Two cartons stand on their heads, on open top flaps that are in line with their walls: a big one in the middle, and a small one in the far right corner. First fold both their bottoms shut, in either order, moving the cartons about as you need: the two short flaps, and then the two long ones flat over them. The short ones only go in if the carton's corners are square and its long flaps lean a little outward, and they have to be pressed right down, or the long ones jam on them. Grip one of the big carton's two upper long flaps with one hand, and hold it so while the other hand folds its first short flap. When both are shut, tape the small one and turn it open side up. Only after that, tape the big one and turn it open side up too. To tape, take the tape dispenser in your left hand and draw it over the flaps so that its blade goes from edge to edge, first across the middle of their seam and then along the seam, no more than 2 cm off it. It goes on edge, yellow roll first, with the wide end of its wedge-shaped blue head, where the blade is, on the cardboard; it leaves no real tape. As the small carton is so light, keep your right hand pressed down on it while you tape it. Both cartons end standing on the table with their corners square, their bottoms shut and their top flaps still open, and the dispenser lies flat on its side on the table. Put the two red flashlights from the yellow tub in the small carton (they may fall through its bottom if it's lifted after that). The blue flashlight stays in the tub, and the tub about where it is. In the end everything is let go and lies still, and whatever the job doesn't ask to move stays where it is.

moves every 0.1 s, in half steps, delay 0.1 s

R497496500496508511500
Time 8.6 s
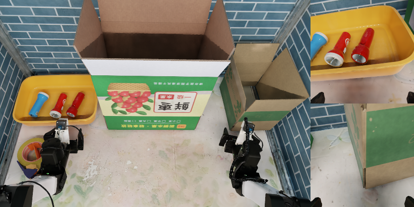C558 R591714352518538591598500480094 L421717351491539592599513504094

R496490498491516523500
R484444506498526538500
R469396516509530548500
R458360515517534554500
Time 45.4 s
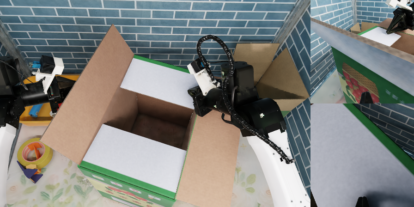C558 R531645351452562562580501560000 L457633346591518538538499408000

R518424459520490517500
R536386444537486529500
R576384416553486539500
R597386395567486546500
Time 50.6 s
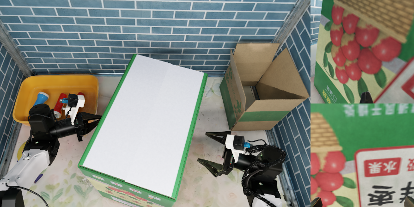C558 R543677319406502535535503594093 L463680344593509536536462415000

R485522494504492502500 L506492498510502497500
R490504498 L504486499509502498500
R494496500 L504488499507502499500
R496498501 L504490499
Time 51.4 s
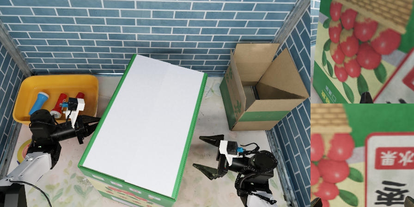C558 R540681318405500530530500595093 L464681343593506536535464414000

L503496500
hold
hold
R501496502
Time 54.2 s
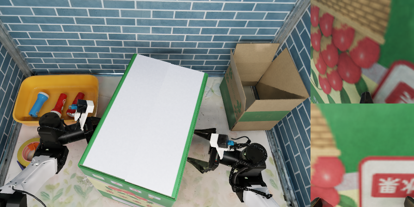C558 R533678322405499531531497595093 L472678341593505536535466413000

R479496497497492500500 L559484412503548497500
R481484493496492498500 L560464413504550499500
R481470490496492498500 L560444413504550499500
R481448487502492499500 L560422413510550499500
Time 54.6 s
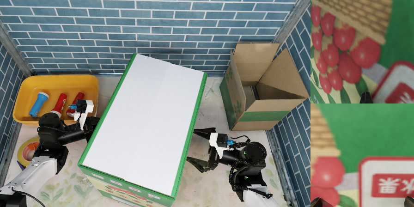C558 R533677323405500531531498595093 L471678341593506537536465414000

R480432485509492498500 L560406413514550498500
R470436502512484498500 L549402430520542499500
R462444516509476498500 L538408445520534499500
R446464548507468499500 L529438476513528497500
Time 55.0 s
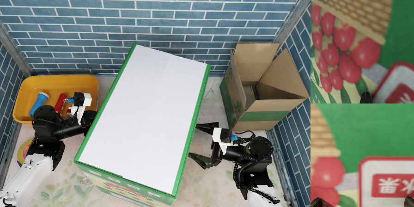C558 R532666325405500530530493595093 L471666343592505539538470413000

R434478568507464499500 L526462497507524496500
R426494580503462500500 L527470511509524498500
R422500581503462500500 L533474517512526498500
R418504576497460500500 L538470515513528497500
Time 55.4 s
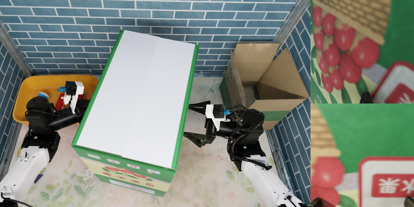C558 R527664343402500520520495598093 L464665354587506549549469418000

R414508572492458499500 L543468514513528497500
R410508570490460501500 L551466517513530497500
R406512568489460499500 L558468519513532497500
R402514567489462499500 L569472526510536497500
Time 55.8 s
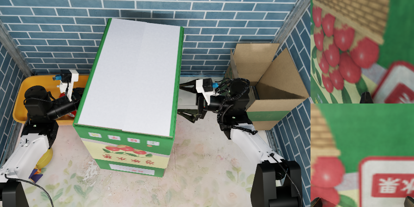C558 R522664360401500511511496599093 L458665366582506557556469423000

R396516563485462497500 L575478531505538496500
R391516560485462497500 L584478534505538496500
R384518558485462497500 L591482534502540496500
R381522542489462499500 L597484523505542496500
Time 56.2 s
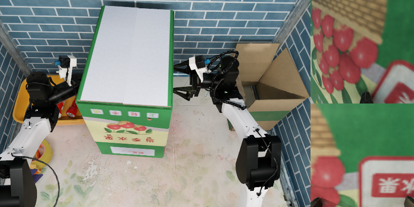C558 R519664380400501504504498600093 L454665381578506562560469427000

R378528529493464501500 L604484515506544495500
R383540501496468501500 L612490490510546497500
R387548480497470500500 L617490472515548496500
R389564460493470498500 L621510451512550495500
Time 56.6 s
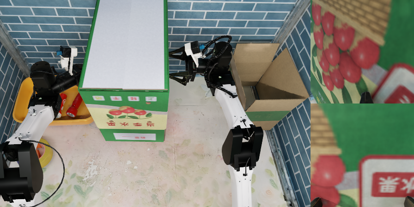C558 R517666395400500501501496600093 L452669394576507565563466430000

R389574452494472500500 L622524443512552495500
R396578451492472499500 L616528442510548497500
R402580452492474499500 L612534443509546498500
R420568460492478499500 L594526453506540498500
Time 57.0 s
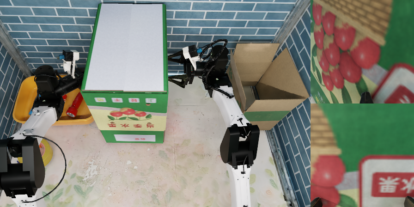C558 R516673396400500500500497600093 L452676395576507565563465431000

R437560469492482499500 L577520464506532498500
R454552476490484501500 L555516472503524497500
R470552483489486499500 L536524480499518498500
R483546486489488499500 L521522485499514498500
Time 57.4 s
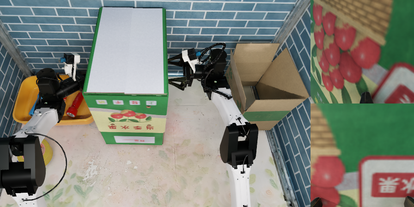C558 R516676396400500500500498600093 L452678395575507565563465431000

R495540488489492499500 L507520489499510498500
R504536492490492498500 L498520491499508498500
R512534495492494499500 L488518495499506498500
R517528499492496499500 L483518496
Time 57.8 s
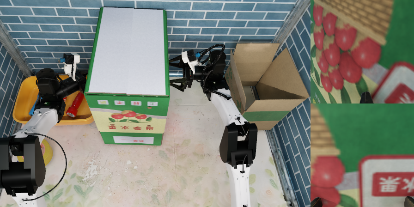C558 R516678396400500499499499600093 L451678395576506565563465430000

R521526500492498499500 L485518497499504498500
R520526499492496499500 L484520500
R516526500492496499500 L486520502
R516526500492496499500 L487520500
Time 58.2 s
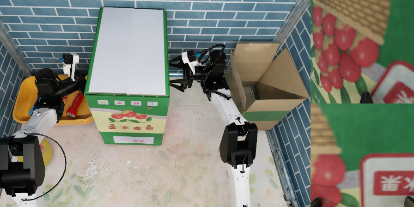C558 R516678396400500499499500600093 L451678394577506564562465429000

R514526501493498501500 L490520501
R514524501494498500500 L490522501
R514526501494498500500 L490520501
R513528503492498499500 L494516500
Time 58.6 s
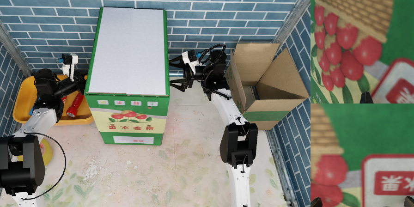C558 R517678395400500498498499600093 L450679395577506564561465429000

R507528502492498499500 L499510498
R501526502492498499500
R497518500494500500500
R497506500
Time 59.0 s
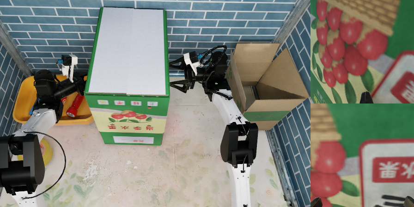C558 R519681396400500497497502600093 L449680394577506564561464429000

hold
R499490498
R500490500
R500490500
R500490500
R500490500
R500492500
R500492500
R499492498
R499492498
R500492497
R502492499
R502492499
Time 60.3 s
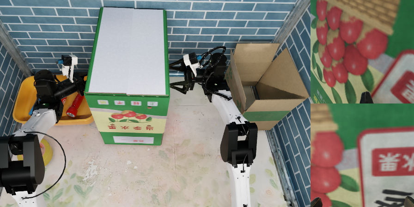C558 R519683396400500497497504600093 L449680394577506564561464429000

R499490498
R499490498
R507498515492516496500 L494486490493498501514
R516508531482532491500 L489472481484496503506
R538506533475550479500 L475434458477490504505
R559502534472562469500 L461382438478486505500
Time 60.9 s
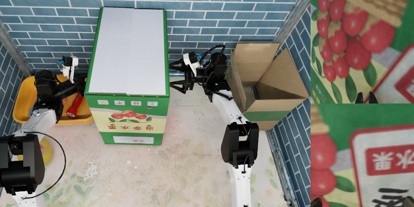C558 R519683397400502505505509600093 L449683393577511563561459432006

R582500520468568459500 L455334415485480507506
R594502510467568452500 L458322403486478509505
R598508496466566447495 L480336389485478510508
R600514489465564446495 L498358382481478511505
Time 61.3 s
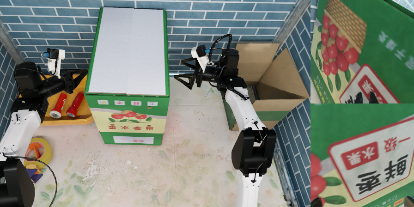C558 R531676400409521535539516591092 L444661382571518568567454441011

R605508480467564445489 L511386370476474515509
R610496476469564445492 L518400362473472517506
R614488467469566445488 L532422351473470520510
R617480462472566445492 L534436344472468523507
